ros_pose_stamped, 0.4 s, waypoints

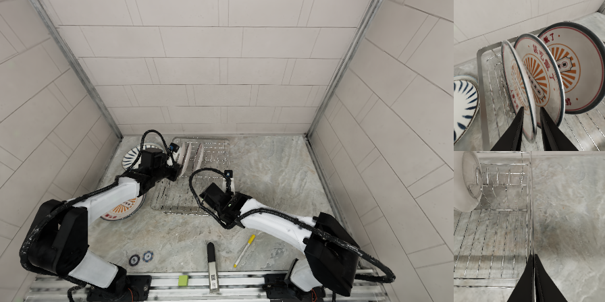R 293 -76 115, 67 -4 -74, -4 -100 1, 2. L 435 148 131, 71 -35 -61, -47 -88 -4, 23. Camera -52 -61 806, 65 -1 -76, -1 -100 1
right_pose: {position: {x: 0.2933, y: -0.0764, z: 0.1152}, orientation: {x: 0.932, y: -0.018, z: 0.361, w: 0.014}}
right_gripper: {position: 0.0021}
left_pose: {position: {x: 0.4354, y: 0.1478, z: 0.1308}, orientation: {x: 0.869, y: -0.227, z: 0.430, w: 0.088}}
left_gripper: {position: 0.0233}

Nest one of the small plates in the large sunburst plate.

right_pose: {position: {x: 0.2934, y: -0.0764, z: 0.1151}, orientation: {x: 0.932, y: -0.019, z: 0.361, w: 0.014}}
right_gripper: {position: 0.0000}
left_pose: {position: {x: 0.4356, y: 0.1479, z: 0.1309}, orientation: {x: 0.870, y: -0.225, z: 0.430, w: 0.088}}
left_gripper: {position: 0.0207}
